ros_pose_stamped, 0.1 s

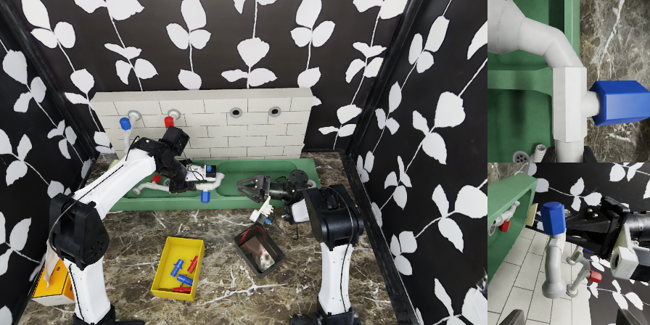R 384 -73 183, 12 99 5, -37 0 93, 70. L 394 86 178, 21 -32 -92, -98 -2 -22, 18. Camera -143 -71 889, 67 -1 -74, -1 -100 0
right_pose: {position: {x: 0.3839, y: -0.0728, z: 0.1830}, orientation: {x: -0.085, y: 0.684, z: 0.702, w: 0.178}}
right_gripper: {position: 0.0698}
left_pose: {position: {x: 0.3937, y: 0.0861, z: 0.1784}, orientation: {x: 0.687, y: -0.700, z: 0.193, w: 0.036}}
left_gripper: {position: 0.0182}

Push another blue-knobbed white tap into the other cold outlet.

right_pose: {position: {x: 0.3840, y: -0.0727, z: 0.1831}, orientation: {x: -0.085, y: 0.684, z: 0.702, w: 0.178}}
right_gripper: {position: 0.0700}
left_pose: {position: {x: 0.3912, y: 0.0796, z: 0.1907}, orientation: {x: 0.672, y: -0.712, z: 0.190, w: 0.074}}
left_gripper: {position: 0.0000}
